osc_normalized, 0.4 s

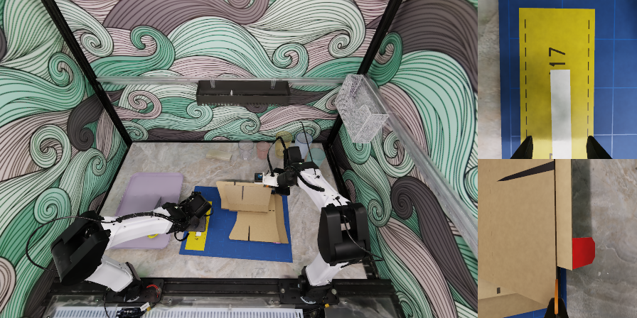R 364 -194 130, 32 40 -86, 95 -6 32, 2. L 238 109 47, 39 -5 -92, -5 -100 3, 42. Camera -127 -68 887, 65 1 -76, 1 -100 0

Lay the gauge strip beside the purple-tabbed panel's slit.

[0.000, 0.000, 0.000, 0.000, 0.000, 0.000, 1.00, -0.005, -0.020, -0.005, 0.002, -0.003, 0.004, 0.15]
